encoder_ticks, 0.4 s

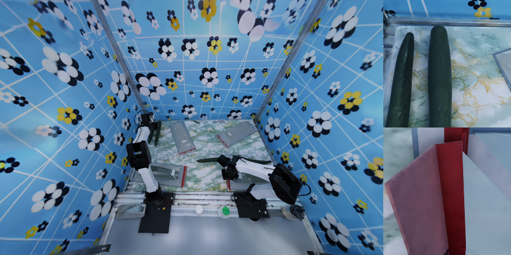R joints 44 78 36 -51 1 43, 130 -186 20, -3 -4 -100, -1 -100 4, 6. L joints 14 112 91 -23 8 7, 536 407 166, 72 3 -70, 4 -100 -1, 55. Camera -135 45 915, 65 3 -76, 1 -100 -4
2544,2933,2458,1463,2060,2537,6,2205,3323,3088,1790,2136,2130,55

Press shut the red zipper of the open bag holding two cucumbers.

2538,2968,2428,1471,2099,2569,5,2213,3325,3080,1766,2129,2125,56
